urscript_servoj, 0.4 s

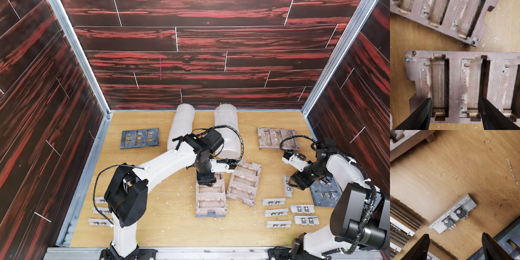R joints -19 88 59 -54 -15 -59, 277 -360 80, 18 19 -96, 64 -77 -3, 62. L joints -45 108 92 -62 10 42, 265 2 125, 1 -26 -96, -100 -4 0, 55. Camera -111 57 890, 63 0 -78, 0 -100 -1
servoj([-0.3373, 1.5309, 1.0221, -0.9483, -0.2544, -1.0233]) # right
rq_move(77) # right
servoj([-0.7769, 1.8817, 1.6067, -1.0895, 0.1738, 0.7261]) # left
rq_move(97) # left

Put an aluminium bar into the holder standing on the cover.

servoj([-0.2299, 1.3745, 0.8711, -0.7717, -0.0333, -0.0727]) # right
servoj([-0.5268, 1.4182, 1.1293, -1.0223, 0.1339, 0.5233]) # left
rq_move(76) # left
